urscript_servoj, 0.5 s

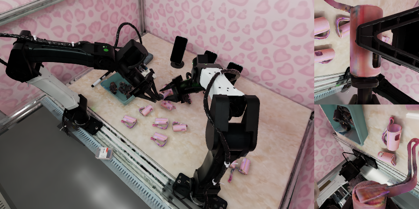R joints 32 100 77 -53 -53 49, 239 -4 162, -28 76 -59, -31 -65 -69, 31. L joints -47 72 57 -31 29 -84, 176 0 197, 6 -77 -64, 40 -56 72, 13. Camera -169 -224 733, 49 31 -81, 53 -84 0
servoj([0.5512, 1.7435, 1.3466, -0.9192, -0.9188, 0.8633]) # right
rq_move(169) # right
servoj([-0.8246, 1.2485, 0.9866, -0.5489, 0.4977, -1.4606]) # left
rq_move(219) # left

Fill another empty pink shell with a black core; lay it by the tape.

servoj([0.5594, 1.7496, 1.3555, -0.9358, -0.9282, 0.8658]) # right
rq_move(255) # right
servoj([-0.8167, 1.2524, 0.9868, -0.5465, 0.4932, -1.4545]) # left
rq_move(186) # left
